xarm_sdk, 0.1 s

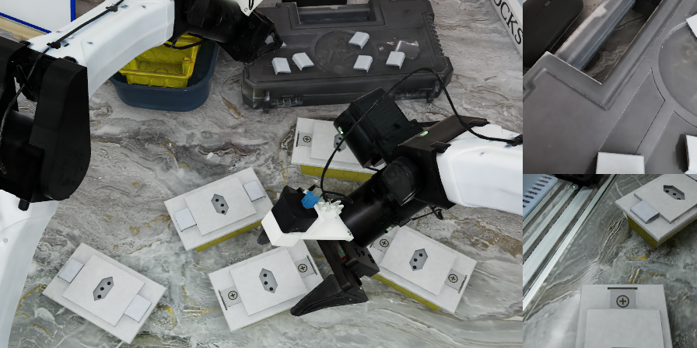R 169 -29 104, -34 76 -55, 92 38 -4, 89. L 556 -12 83, 41 -60 -69, -80 -59 3, 39. Camera -110 3 746, 54 -1 -84, -1 -100 1
right.set_servo_cartesian([169.1, -28.8, 104.1, -175.7, -56.2, 108.7])
right.set_gripper_position(841)
left.set_servo_cartesian([555.6, -12.2, 82.9, 177.3, -46.4, -51.6])
left.set_gripper_position(367)

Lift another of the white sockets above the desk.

right.set_servo_cartesian([174.2, 12.2, 113.6, -179.2, -57.1, 95.8])
right.set_gripper_position(850)
left.set_servo_cartesian([551.2, -10.9, 132.4, 179.7, -49.2, -54.5])
left.set_gripper_position(373)
